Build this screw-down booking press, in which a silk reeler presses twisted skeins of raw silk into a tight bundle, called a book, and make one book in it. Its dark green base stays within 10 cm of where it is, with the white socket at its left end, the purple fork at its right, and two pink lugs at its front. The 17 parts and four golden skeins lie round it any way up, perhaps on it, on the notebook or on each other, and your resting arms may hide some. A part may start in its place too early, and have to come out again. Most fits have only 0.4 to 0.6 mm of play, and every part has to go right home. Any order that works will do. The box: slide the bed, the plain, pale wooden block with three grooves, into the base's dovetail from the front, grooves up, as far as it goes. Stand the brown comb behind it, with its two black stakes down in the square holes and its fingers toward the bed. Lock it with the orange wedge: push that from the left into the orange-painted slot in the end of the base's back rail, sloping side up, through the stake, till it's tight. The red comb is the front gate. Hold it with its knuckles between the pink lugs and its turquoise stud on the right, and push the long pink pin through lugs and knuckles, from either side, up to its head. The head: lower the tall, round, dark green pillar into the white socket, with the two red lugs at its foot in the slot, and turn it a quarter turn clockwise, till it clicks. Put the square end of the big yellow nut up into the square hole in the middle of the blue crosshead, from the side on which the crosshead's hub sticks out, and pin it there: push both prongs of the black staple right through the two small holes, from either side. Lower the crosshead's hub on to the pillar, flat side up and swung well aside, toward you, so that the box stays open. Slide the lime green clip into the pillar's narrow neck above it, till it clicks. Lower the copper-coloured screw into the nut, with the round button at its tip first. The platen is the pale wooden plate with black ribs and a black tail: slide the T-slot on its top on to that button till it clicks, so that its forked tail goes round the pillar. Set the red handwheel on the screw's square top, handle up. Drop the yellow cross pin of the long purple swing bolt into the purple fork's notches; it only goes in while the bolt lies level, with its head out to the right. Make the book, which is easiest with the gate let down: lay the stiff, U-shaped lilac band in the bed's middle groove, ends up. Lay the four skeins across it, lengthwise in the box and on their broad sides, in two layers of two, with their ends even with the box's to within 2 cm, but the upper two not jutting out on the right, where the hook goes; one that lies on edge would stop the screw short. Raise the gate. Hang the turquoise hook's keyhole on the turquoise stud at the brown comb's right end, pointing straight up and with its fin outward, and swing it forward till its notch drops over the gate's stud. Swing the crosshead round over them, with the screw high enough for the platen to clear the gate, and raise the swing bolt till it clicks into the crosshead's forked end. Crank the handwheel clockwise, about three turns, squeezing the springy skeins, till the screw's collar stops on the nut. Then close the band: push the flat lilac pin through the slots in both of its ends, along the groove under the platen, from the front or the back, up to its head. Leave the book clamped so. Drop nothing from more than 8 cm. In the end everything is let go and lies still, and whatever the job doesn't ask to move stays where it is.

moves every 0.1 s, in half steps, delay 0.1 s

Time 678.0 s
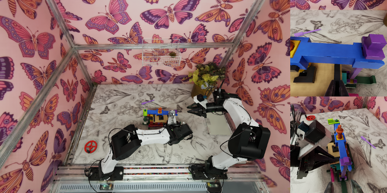C551 R565666355409540513514500599023 L537692355500550586600501499009

hold
hold
L503502486
L506504475
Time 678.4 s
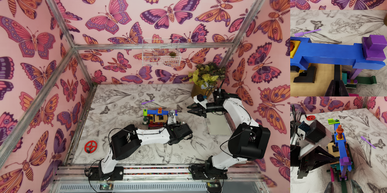C551 R565666355409540513514500599023 L536692355500550586600501499009

L508506463500502500492
L509506455
L510508453
L508508453499502498492
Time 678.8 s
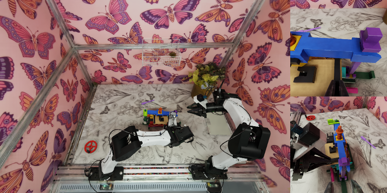C551 R565666355409540513514500599023 L537693351501550586600502498009

L502508468
L501508471
L501506473
L504506470
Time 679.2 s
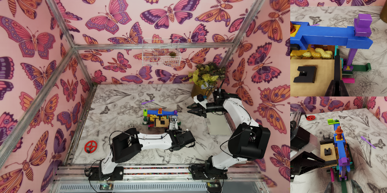C551 R565666355409540513514500599023 L538694347501551586600502497009

L505506474
L504504476
L503506480
L506506477
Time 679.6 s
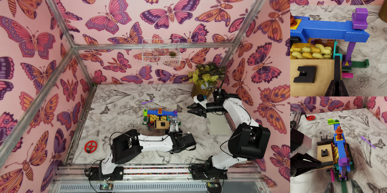C551 R565666355409540513514500599023 L538694344502551586600501497009

L506506475500502500492
L508506477
L506506485
L504504491
